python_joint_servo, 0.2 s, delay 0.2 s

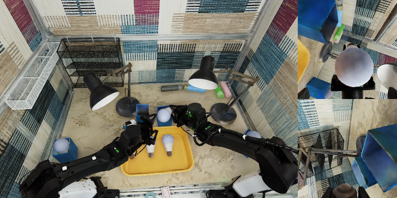R joints 37 83 47 17 2 98, 367 -44 191, 77 53 -35, -37 -8 -93, 30. L joints -50 62 30 19 -12 -108, 264 45 212, 77 -60 -23, 34 8 94, 90. Camera -163 71 886, 65 0 -76, 1 -100 0
right.servo_j([0.653, 1.442, 0.813, 0.304, 0.034, 1.714])
right.gripper.move(0.030)
left.servo_j([-0.872, 1.077, 0.526, 0.333, -0.207, -1.884])
left.gripper.move(0.090)

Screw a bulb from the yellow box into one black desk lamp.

right.servo_j([0.653, 1.442, 0.816, 0.304, 0.034, 1.714])
right.gripper.move(0.014)
left.servo_j([-0.872, 1.090, 0.528, 0.379, -0.215, -1.895])
